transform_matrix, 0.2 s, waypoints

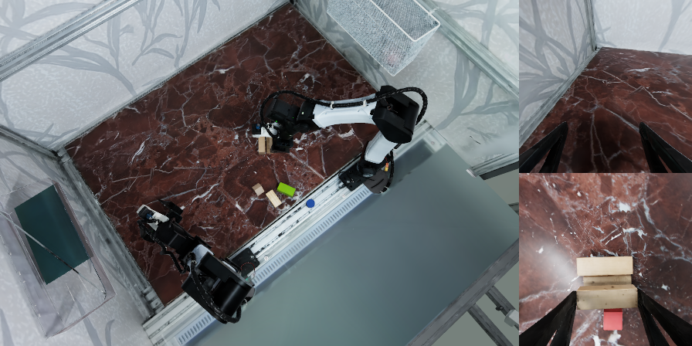R 282 -92 42, 24 32 -91, 81 -59 0, 74. L 312 395 70, 88 26 -39, 29 -96 0, 92. Camera -10 188 1064, 21 -16 -96, -60 -80 0
right matrix: 0.541 0.805 0.243 0.282 0.737 -0.593 0.324 -0.092 0.405 0.003 -0.914 0.042; gripper: 0.074
left matrix: 0.379 0.285 0.880 0.312 0.109 -0.959 0.263 0.395 0.919 -0.004 -0.395 0.070; gripper: 0.092

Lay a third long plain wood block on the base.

right matrix: 0.540 0.805 0.246 0.289 0.737 -0.594 0.324 -0.085 0.406 0.006 -0.914 0.039; gripper: 0.063
left matrix: 0.377 0.285 0.881 0.312 0.109 -0.959 0.263 0.395 0.920 -0.004 -0.393 0.070
